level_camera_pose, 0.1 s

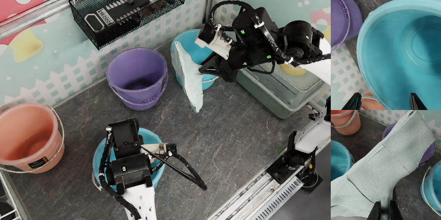R 108 580 488, -72 65 24, 31 0 95, 9. L -93 723 302, -10 84 53, 14 54 -83, 49. Camera 962, 0 86 52, 100 0 0
R527645372428565524531500595009 L477681325490584553514554417049

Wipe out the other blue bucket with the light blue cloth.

R527645372428565524531500595000 L478682315491585551514552416052
